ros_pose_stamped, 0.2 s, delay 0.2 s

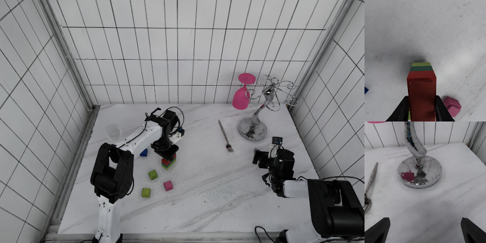R 394 -328 78, 90 -7 -43, -9 -100 -3, 94. L 367 115 77, 5 -12 -99, -62 -79 6, 31. Camera -130 60 897, 65 -1 -76, 0 -100 1
right_pose: {position: {x: 0.3939, y: -0.3280, z: 0.0778}, orientation: {x: 0.845, y: -0.046, z: 0.533, w: 0.011}}
right_gripper: {position: 0.0936}
left_pose: {position: {x: 0.3666, y: 0.1151, z: 0.0769}, orientation: {x: 0.944, y: -0.324, z: 0.040, w: 0.047}}
left_gripper: {position: 0.0312}

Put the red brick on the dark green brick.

right_pose: {position: {x: 0.3940, y: -0.3281, z: 0.0779}, orientation: {x: 0.845, y: -0.046, z: 0.533, w: 0.011}}
left_pose: {position: {x: 0.3733, y: 0.1085, z: 0.0624}, orientation: {x: 0.935, y: -0.345, z: 0.056, w: 0.057}}
left_gripper: {position: 0.0000}
